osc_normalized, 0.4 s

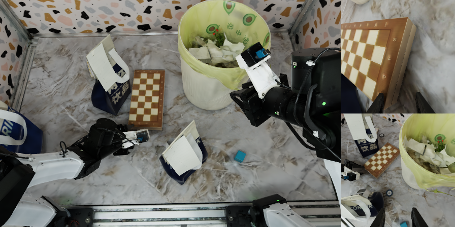R 251 -197 362, 61 43 -66, 57 -82 0, 34. L 285 95 30, 58 -47 -66, -81 -24 -54, 40. Camera -21 -40 843, 42 0 -91, -2 -100 -1

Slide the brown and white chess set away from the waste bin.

[0.000, 0.000, 0.000, 0.000, 0.000, 0.000, 0.26, -0.001, 0.073, 0.002, -0.006, 0.007, -0.003, 0.13]
